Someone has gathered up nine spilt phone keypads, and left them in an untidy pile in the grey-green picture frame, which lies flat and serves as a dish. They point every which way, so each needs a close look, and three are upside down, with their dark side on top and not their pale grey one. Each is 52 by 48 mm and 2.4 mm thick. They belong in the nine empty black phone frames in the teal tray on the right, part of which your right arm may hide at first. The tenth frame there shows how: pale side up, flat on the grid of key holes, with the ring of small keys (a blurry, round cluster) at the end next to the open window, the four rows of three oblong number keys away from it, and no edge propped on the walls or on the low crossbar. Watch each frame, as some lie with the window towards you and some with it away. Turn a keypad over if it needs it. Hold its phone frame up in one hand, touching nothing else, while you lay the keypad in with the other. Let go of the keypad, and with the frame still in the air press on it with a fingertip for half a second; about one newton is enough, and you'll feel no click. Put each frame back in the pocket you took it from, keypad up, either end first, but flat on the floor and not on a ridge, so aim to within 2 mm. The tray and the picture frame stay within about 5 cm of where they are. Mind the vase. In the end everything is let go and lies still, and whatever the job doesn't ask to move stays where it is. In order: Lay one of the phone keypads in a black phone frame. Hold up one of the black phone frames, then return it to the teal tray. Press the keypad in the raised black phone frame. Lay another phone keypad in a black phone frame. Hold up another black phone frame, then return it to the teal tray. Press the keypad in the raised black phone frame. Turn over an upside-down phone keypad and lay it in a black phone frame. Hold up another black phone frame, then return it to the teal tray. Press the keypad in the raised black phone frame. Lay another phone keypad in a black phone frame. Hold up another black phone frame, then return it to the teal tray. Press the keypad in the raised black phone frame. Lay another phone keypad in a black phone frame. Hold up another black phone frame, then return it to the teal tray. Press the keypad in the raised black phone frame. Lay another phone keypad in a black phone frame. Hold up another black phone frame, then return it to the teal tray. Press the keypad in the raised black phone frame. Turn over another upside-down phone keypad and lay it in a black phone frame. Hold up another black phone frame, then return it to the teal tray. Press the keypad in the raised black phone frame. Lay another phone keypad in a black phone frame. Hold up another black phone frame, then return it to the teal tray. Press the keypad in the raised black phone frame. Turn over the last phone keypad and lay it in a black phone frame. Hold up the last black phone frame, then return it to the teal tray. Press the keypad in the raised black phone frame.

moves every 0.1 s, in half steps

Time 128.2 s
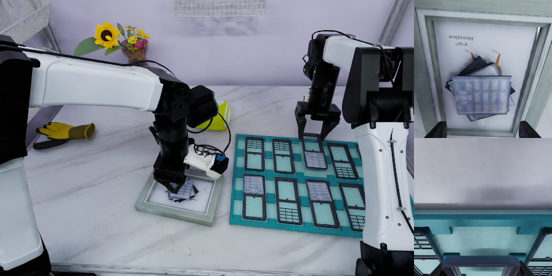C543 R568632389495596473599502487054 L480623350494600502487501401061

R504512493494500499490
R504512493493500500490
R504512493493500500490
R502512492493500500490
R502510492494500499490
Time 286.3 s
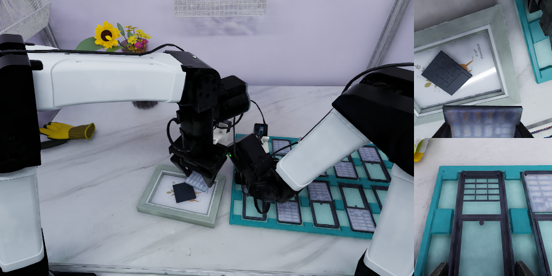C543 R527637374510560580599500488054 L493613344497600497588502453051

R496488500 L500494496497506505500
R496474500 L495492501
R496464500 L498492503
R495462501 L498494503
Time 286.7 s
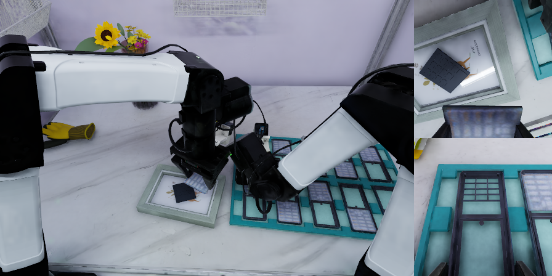C543 R527636373510561578599498489054 L493612343495600496587503451051

R492458507 L500496504
R491456511505500503490 L499496502
R490452513507502504490
R489450515509502505490
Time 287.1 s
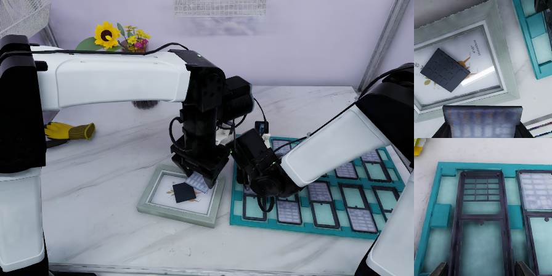C543 R527634372510564576599496490054 L493612343494600496587503450051

R488446516510502506490
R488446516512502507490
R488450516512502507490
R489456519512502507490
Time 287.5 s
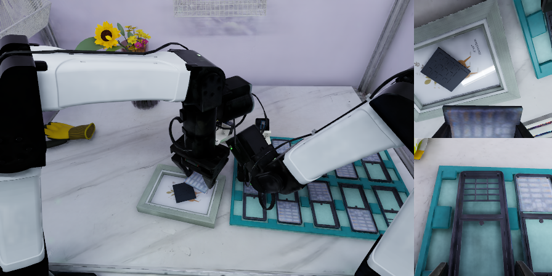C543 R528632372510564576599496490054 L493612343494600496587503450051

R488460521512502507490
R486460520511502509490
R485458522513502510490
R485460522513502510490
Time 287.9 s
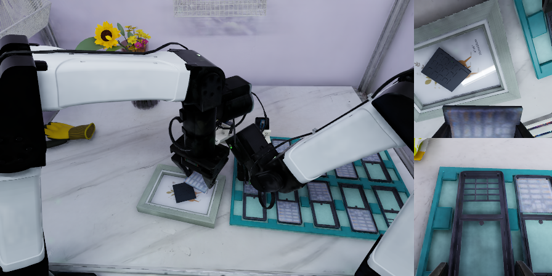C543 R527631372510564577599496490054 L493612343494600496587503450051

R487464518512502507490
R493476512509502505490
R496486507505502503490
R500492504
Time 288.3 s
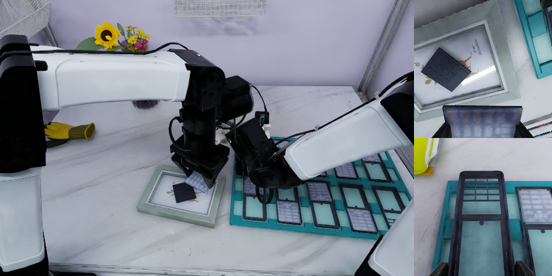C543 R526628374509561579599499490054 L493612343494600496587503450051

R498494503
R499496502
hold
hold
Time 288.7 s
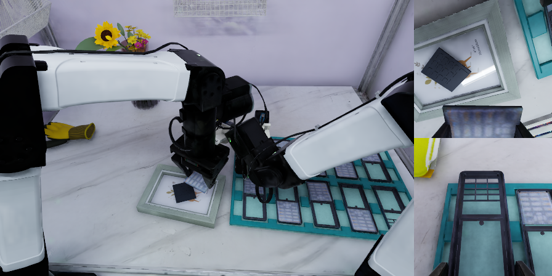C543 R526627374509561579599499489054 L493612343494600496587503450051

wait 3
R498490492500488500490
R494482483500476500490
R488480461500462500490
R485494441496452495490
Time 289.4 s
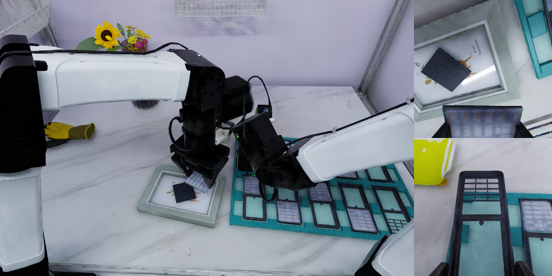C543 R525621372500557582600503498054 L493612343494600496587503450051

R481510425492444491490
R473516418492440491490
R467522412492438491490
R463524407490436490490
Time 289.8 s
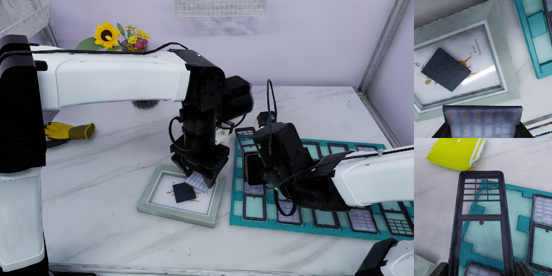C543 R522618361481556580598502521054 L493612343494600496587503450051

R463528407490436490490
R465532404489436487490
R467538400487434486490
R468542399488434484490
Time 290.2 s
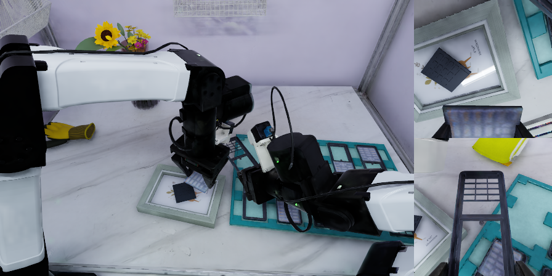C543 R517616349460555573588502547054 L493612343494600496587503450051

R478544423487450486490
R478546425487454486490
R481546429487458486490
R481542429489458487490
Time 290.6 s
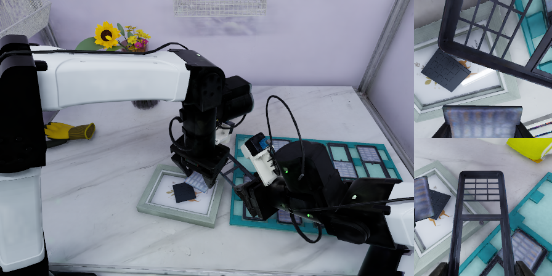C543 R513617340449557564578500562054 L493612343494600496587503450051

R487538442490466490490
R489538450491468488490
R490540453491468488490
R490538453490468490490
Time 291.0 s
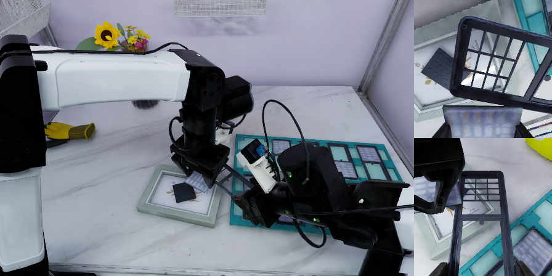C543 R511617336443558558571499571054 L493612343494600496587503450051

R489536455492470491490
R492536458492474491490
R490534462492470491490
R487532463492466491490
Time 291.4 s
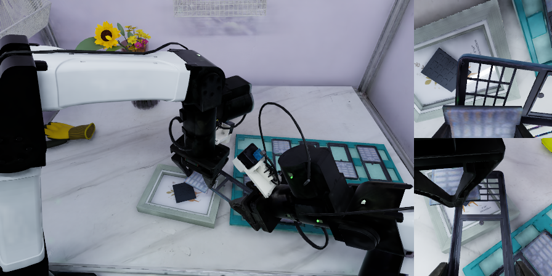C543 R510617332438559552564499577054 L493612343494600496587503450051

R487530467492466491490
R489528471492474493490
R492522474494480494490
R494520478493484496490
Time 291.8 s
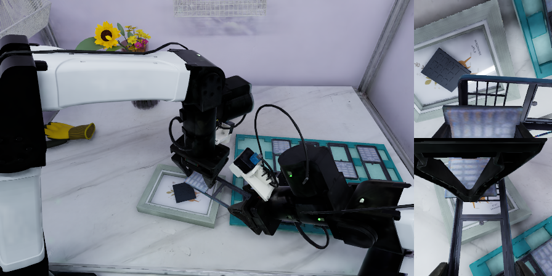C543 R508619330435560547557498582054 L493612343494600496587503450051

R497520482493488496490
R497520482493488496490
R498520483493490496490
R499518486495492497490
